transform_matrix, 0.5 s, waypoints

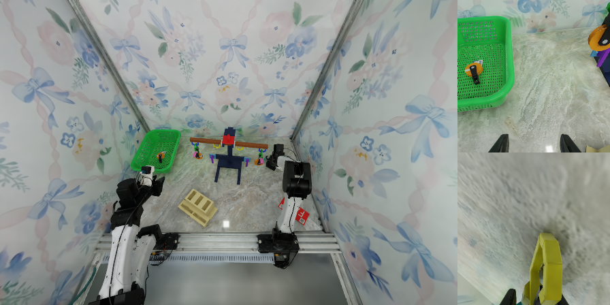R 491 -347 24, 53 1 -85, -73 50 -46, 28. L 251 300 225, 89 -15 -42, -17 -98 -1, 43. Camera -121 -56 898, 63 0 -78, 0 -100 0
right matrix: -0.419 -0.734 0.535 0.491 -0.865 0.501 0.009 -0.347 -0.274 -0.459 -0.845 0.024; gripper: 0.028
left matrix: 0.414 -0.173 0.894 0.251 -0.078 -0.985 -0.154 0.300 0.907 -0.006 -0.421 0.225; gripper: 0.043

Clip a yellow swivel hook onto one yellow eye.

right matrix: -0.420 -0.731 0.538 0.491 -0.865 0.502 0.007 -0.348 -0.276 -0.463 -0.843 0.025; gripper: 0.001
left matrix: 0.414 -0.173 0.894 0.251 -0.078 -0.985 -0.155 0.300 0.907 -0.006 -0.421 0.225; gripper: 0.044
